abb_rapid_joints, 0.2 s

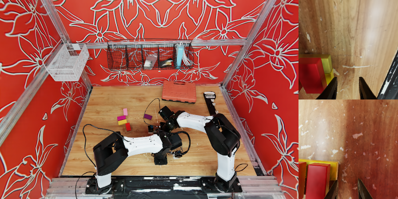R joints 41 114 72 -35 -22 -51, 269 4 29, -7 44 -89, 100 8 -4, 33. L joints -67 107 69 -54 -1 23, 129 11 36, -1 3 -100, -100 -2 1, 33. Camera -107 53 869, 63 1 -78, -1 -100 -2
T_ROB_R: MoveAbsJ [40.6,113.7,72.0,-35.1,-22.1,-51.4], vmax, fine, tool0;
T_ROB_R: g_MoveTo 32.9;
T_ROB_L: MoveAbsJ [-66.5,106.8,69.4,-54.1,-0.5,23.4], vmax, fine, tool0;
T_ROB_L: g_MoveTo 33.0;

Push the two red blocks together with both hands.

T_ROB_R: MoveAbsJ [41.4,113.7,72.6,-33.9,-21.9,-51.2], vmax, fine, tool0;
T_ROB_R: g_MoveTo 31.9;
T_ROB_L: MoveAbsJ [-66.4,106.7,69.2,-53.3,-0.1,24.5], vmax, fine, tool0;
T_ROB_L: g_MoveTo 32.3;
